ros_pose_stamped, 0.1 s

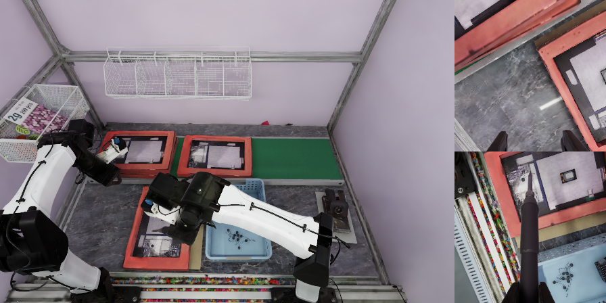R 133 53 243, 9 28 -95, 95 -30 1, 13. L 329 323 185, 21 -13 -97, -50 -87 1, 47. Camera -108 -61 873, 63 0 -78, 0 -100 1
right_pose: {position: {x: 0.1333, y: 0.0528, z: 0.2429}, orientation: {x: -0.796, y: -0.586, z: -0.123, w: 0.088}}
right_gripper: {position: 0.0131}
left_pose: {position: {x: 0.3294, y: 0.3226, z: 0.1848}, orientation: {x: 0.959, y: -0.255, z: 0.118, w: 0.037}}
left_gripper: {position: 0.0474}

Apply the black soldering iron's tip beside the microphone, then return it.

right_pose: {position: {x: 0.1713, y: 0.0087, z: 0.2715}, orientation: {x: -0.809, y: -0.564, z: -0.133, w: 0.096}}
right_gripper: {position: 0.0000}
left_pose: {position: {x: 0.3296, y: 0.3225, z: 0.1848}, orientation: {x: 0.959, y: -0.255, z: 0.118, w: 0.037}}
left_gripper: {position: 0.0483}
